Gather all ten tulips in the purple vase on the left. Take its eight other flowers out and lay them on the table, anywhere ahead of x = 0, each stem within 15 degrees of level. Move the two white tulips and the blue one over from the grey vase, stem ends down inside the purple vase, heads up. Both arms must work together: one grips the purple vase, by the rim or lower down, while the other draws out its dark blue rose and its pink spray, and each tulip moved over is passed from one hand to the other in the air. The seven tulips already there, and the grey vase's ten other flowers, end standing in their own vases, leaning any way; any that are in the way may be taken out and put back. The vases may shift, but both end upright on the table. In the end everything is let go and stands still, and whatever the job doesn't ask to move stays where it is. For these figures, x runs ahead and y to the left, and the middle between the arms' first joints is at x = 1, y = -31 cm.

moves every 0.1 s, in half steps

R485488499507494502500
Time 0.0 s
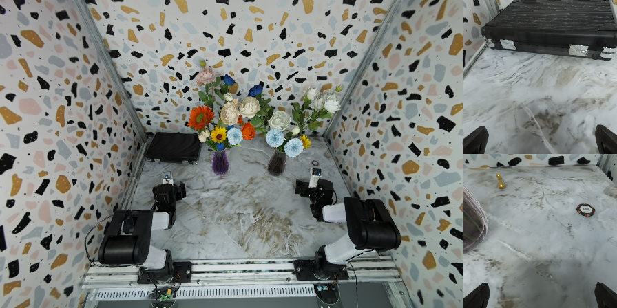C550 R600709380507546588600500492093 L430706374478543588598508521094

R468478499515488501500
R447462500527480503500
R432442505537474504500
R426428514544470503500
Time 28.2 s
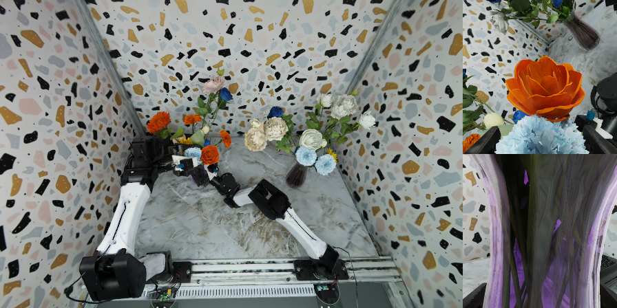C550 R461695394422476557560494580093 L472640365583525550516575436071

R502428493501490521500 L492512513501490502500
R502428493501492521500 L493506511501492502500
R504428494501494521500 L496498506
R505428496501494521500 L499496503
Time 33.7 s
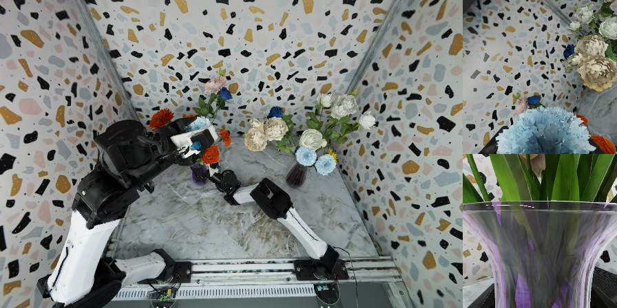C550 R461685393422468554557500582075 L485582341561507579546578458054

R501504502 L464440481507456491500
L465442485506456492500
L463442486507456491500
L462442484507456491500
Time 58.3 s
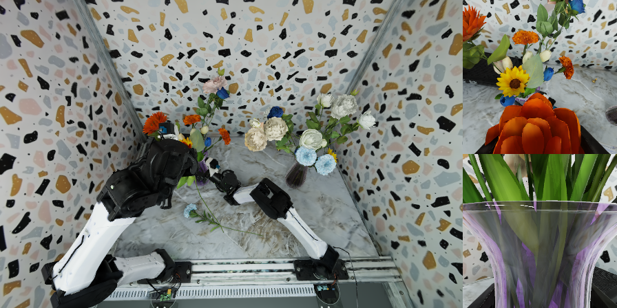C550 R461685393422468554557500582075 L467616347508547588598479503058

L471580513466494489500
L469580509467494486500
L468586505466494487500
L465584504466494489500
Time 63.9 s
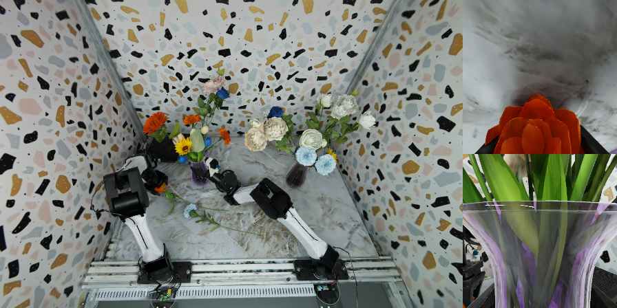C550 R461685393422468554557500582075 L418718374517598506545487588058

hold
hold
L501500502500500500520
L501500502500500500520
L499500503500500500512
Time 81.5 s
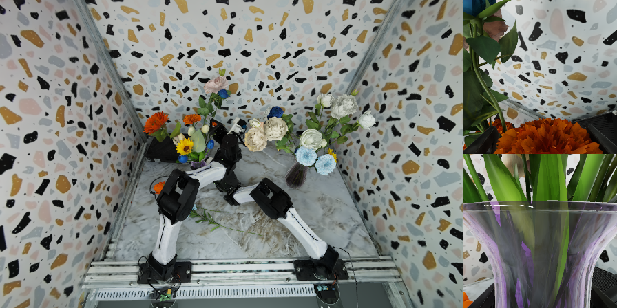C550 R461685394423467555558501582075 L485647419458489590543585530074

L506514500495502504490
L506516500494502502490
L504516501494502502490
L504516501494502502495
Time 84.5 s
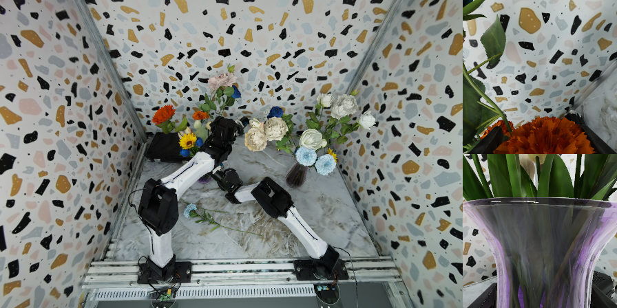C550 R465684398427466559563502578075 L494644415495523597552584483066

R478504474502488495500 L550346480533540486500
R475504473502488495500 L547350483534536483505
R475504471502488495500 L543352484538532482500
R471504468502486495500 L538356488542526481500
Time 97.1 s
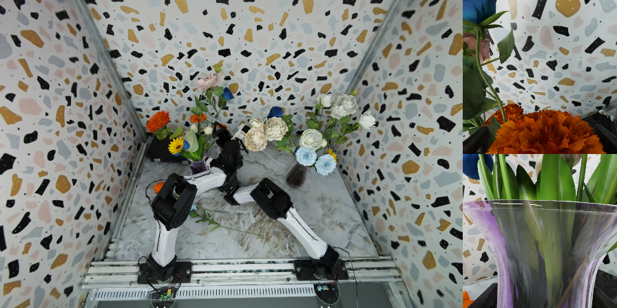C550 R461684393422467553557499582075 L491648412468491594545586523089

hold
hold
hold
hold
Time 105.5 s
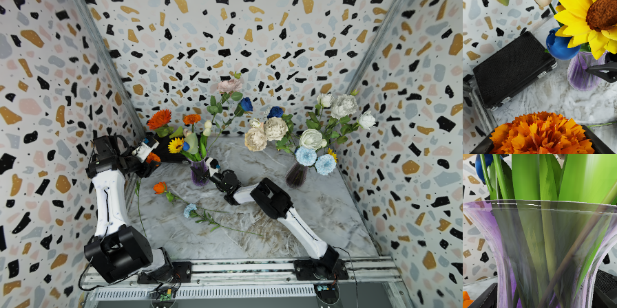C550 R461684393422467553557499582075 L424656372533564570578523442064

L490564508476504498500
L483570517474502499500
L487558511477500502500
L488560513476498504500
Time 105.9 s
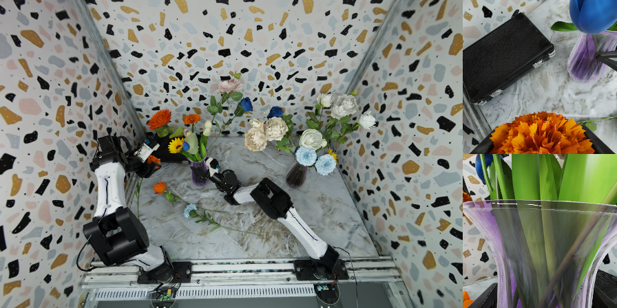C550 R461684393422467553557499582075 L421666376534570562579515440064

L488560519473498508500
L485570529469498507500
L492562518472498506500
L492566513470496504500
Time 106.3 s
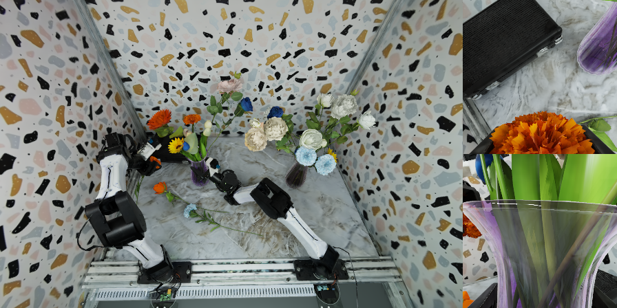C550 R461684393422467553557499582075 L417676382531578554579511439064

L490564514470496506500
L488572526467494508500
L493564515470494504500
L493568511467494503500
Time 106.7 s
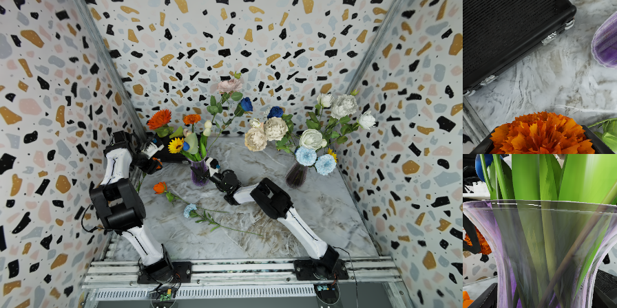C550 R461684393422467553557499582075 L415685388527585545579506440064

L490566512468494505500
L487574522464494507500
L494564508467494503500
L499570503467494503500
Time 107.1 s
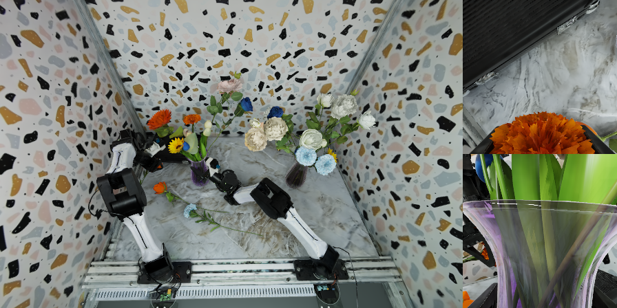C550 R461684393422467553557499582075 L411695394524590535581502441064

L497570499467494503500
L494574508468494505500
L499560498471496502500
L505558485475496501500
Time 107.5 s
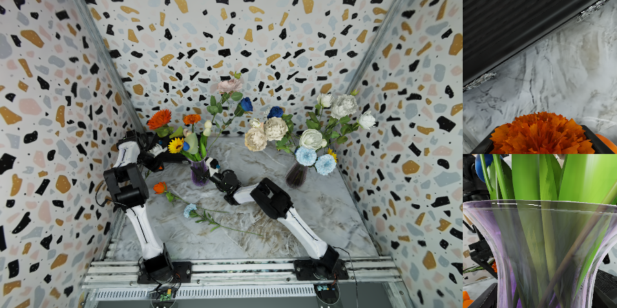C550 R461684393422467553557499582075 L409705399521594527582498443064

L509550478481498500500
L510548480485498499500
L510552481485500499500
L513548478485500499500
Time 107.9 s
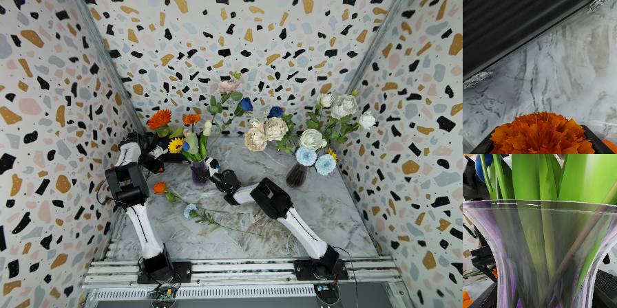C550 R461684393422467553557499582075 L408709399520595525582498443064

L515548476487500498500
L515542476487500498500
L515540478489500498500
L514536480489500498500
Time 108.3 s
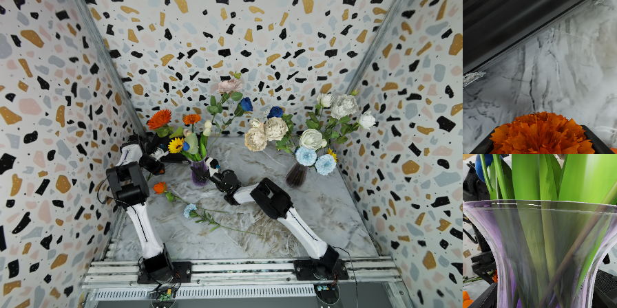C550 R461684393422467553557499582075 L408713399519595525582498443064

L515540478487500498500
L515542478487500498500
L517542477488500496500
L517538477488500496500
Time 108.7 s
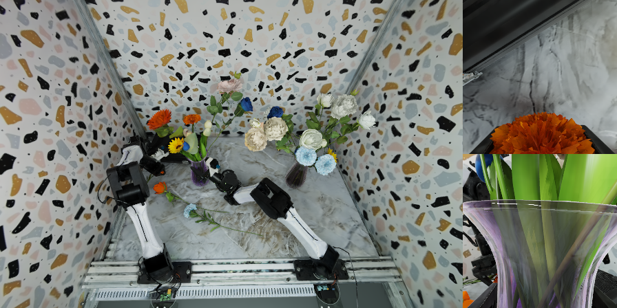C550 R461684393422467553557499582075 L408715399519595525583498444064

L517532477488500496500
L517526477488500496500
L517526477488500496500
L517526477488500496500
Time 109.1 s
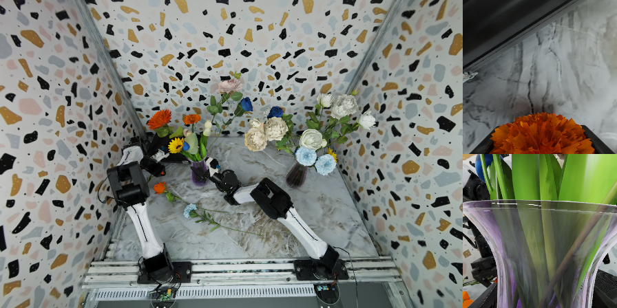C550 R461684393422467553557499582075 L408716398519595524583497444064

L516522479488500496500
L512512485490500497500
L506504487493500498500
L501500491
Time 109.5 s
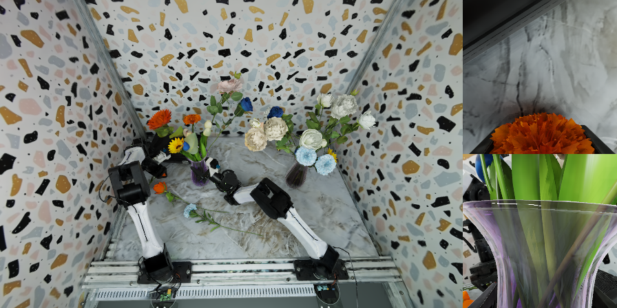C550 R461684393422467553557499582075 L410719397520596521582495444064

L500498494
L499498496
hold
hold
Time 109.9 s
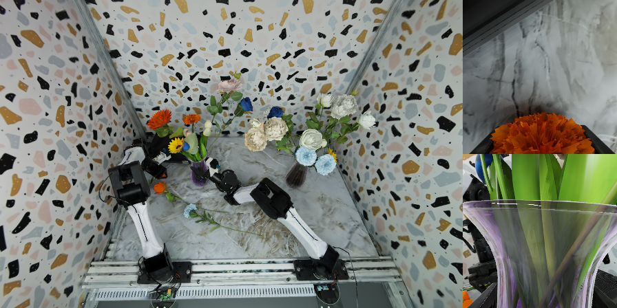C550 R461684393422467553557499582075 L410719396521596520582493444064

L499498503
L499496503
L499496503
L497496503
L499496503
L499498503
L499498504
L499498503503500501520
L499498503503500501520
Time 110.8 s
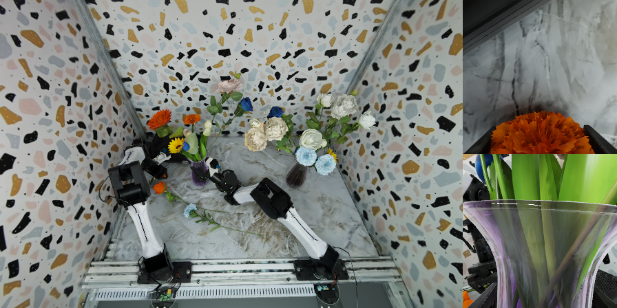C550 R461684393422467553557499582075 L410719396521596519583494444077

L499498503503500501513
hold
hold
hold
hold
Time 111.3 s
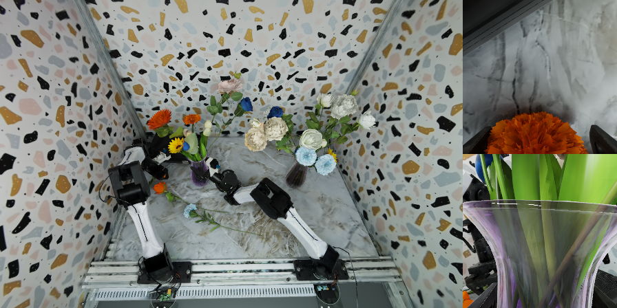C550 R461684393422467553557499582075 L410719396520596520583494444083

hold
hold
L500496500
L500494500
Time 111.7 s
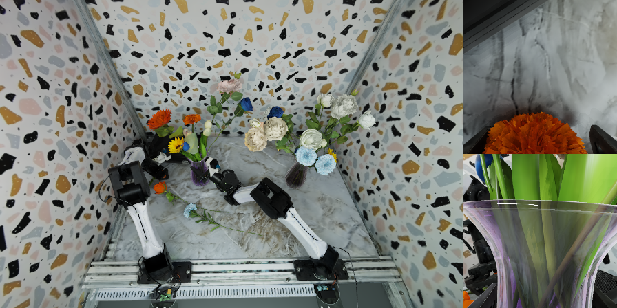C550 R461684393422467553557499582075 L410719396521596519583494444083

L500494500
L500494500
L500494500
L501494502
L501494502
L501494502
L498494501
L498494501
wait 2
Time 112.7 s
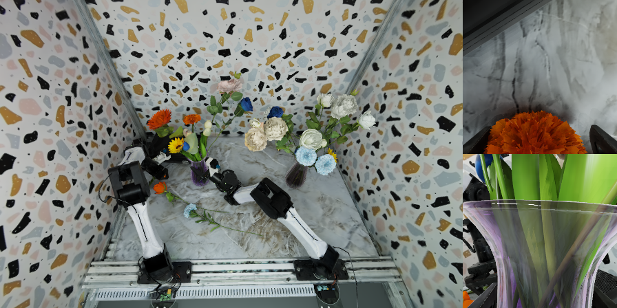C550 R461684393422467553557499582075 L410719396520596520583494444083

hold
L499476496497500499510
L495452493497500499510
L494414489502500499505
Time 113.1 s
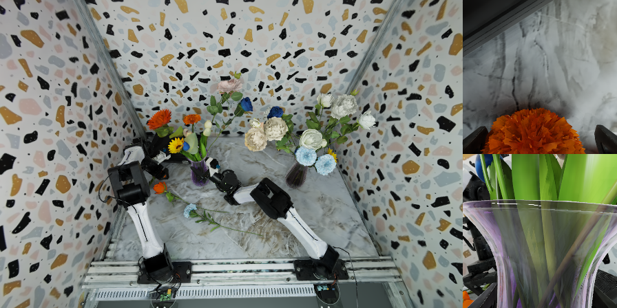C550 R461684393422467553557499582075 L410716396521596519583494444093

L497386486506498498500
L511368471516492490500
L522364460524486483500
L535370449530480477500
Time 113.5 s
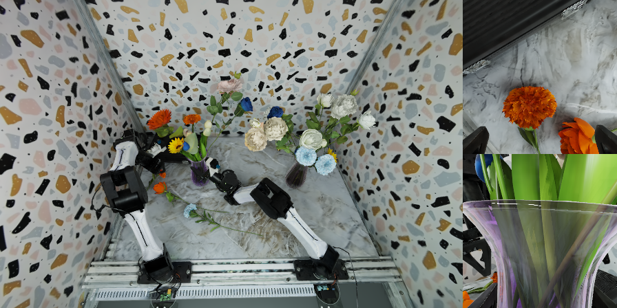C550 R461684393422467553557499582075 L411695391521593530584498446093

L545378448530476472500
L543390459533476469500
L536396470537476468500
L526408478538476465500
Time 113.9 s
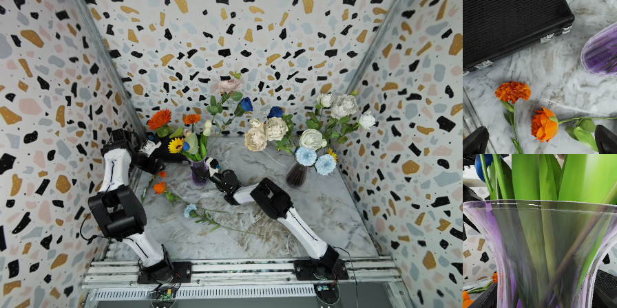C550 R461684393422467553557499582075 L418676382526584548590497456093

L521414482540476464500
L514418486540478464500
L511420490542480464500
L508418493542482464500
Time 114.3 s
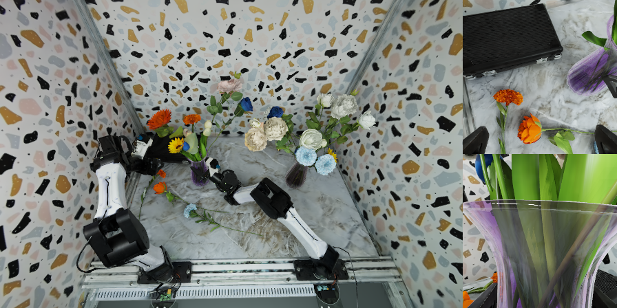C550 R461684393422467553557499582075 L420664376530569566594491467093

L508420493544482463500
L511416494545482465500
L511414496545482465500
L515406501547482466500
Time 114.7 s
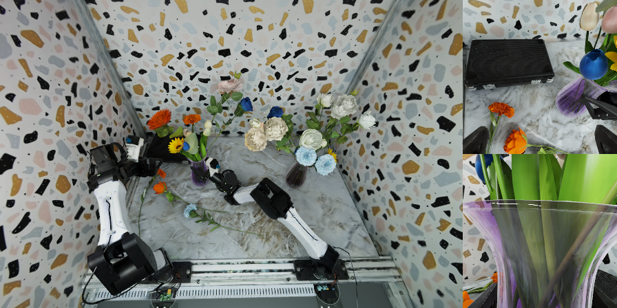C550 R461684393422467553557499582075 L423654371530550581595482475093

L515404505547482466500
L518402508546482469500
L521400512546482469500
L526398512546482469500
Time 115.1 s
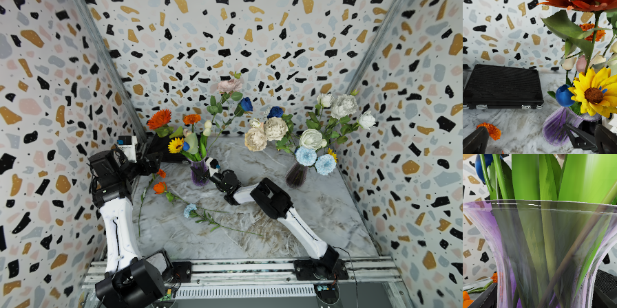C550 R461684393422467553557499582075 L428642370528528592594472480093

L524398515546478469500
L520394514547476470500
L515394514549472470500
L507402512543472472500
